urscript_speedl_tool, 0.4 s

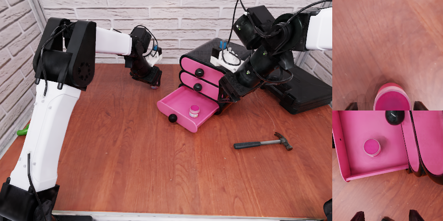R 171 349 439, -25 90 36, 82 -1 58, 44. L -63 471 683, 26 86 44, 86 1 -51, 56. Camera 502, -1 68 73, 100 1 0

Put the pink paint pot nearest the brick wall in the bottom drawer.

speedl(in_tool([-0.003, 0.000, 0.001, 0.00, -0.01, 0.00]), a=5) # right
rq_move(129) # right
speedl(in_tool([-0.001, 0.001, 0.005, -0.01, 0.00, 0.01]), a=5) # left
rq_move(93) # left
